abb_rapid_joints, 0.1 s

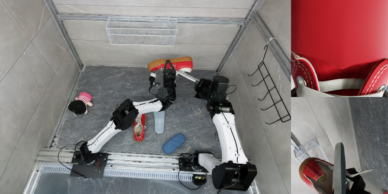R joints -1 62 59 -23 -13 106, 358 -271 306, 88 22 -42, -47 28 -84, 3. L joints -55 148 118 73 -54 -61, 465 -117 318, 90 12 41, -42 10 90, 85. Camera -174 -27 938, 56 3 -83, 6 -100 0
T_ROB_R: MoveAbsJ [-0.7,62.0,59.1,-22.8,-13.1,106.3], vmax, fine, tool0;
T_ROB_R: g_MoveTo 3.5;
T_ROB_L: MoveAbsJ [-54.7,147.8,118.0,73.5,-53.6,-61.0], vmax, fine, tool0;
T_ROB_L: g_MoveTo 85.4;

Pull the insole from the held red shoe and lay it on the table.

T_ROB_R: MoveAbsJ [1.6,63.5,60.6,-25.3,-7.7,108.5], vmax, fine, tool0;
T_ROB_R: g_MoveTo 0.0;
T_ROB_L: MoveAbsJ [-54.2,147.8,118.1,74.6,-54.7,-60.9], vmax, fine, tool0;
T_ROB_L: g_MoveTo 45.0;
